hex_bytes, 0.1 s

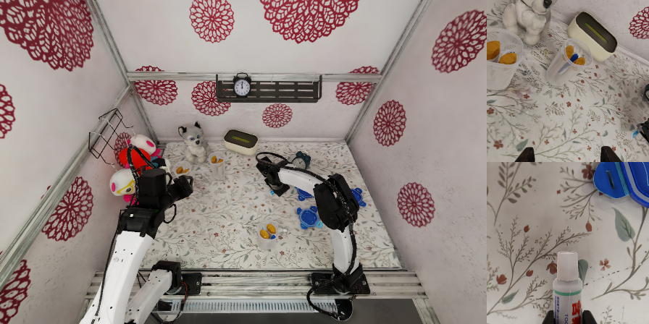R 171 823 527, 24 90 35, 61 14 -78, 15. L -207 600 407, 19 54 82, 89 -45 9, 45. Camera 879, 0 77 64, 100 0 0

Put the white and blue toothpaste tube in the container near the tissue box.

7DF6F570495F845883E157D28B8863702832631853
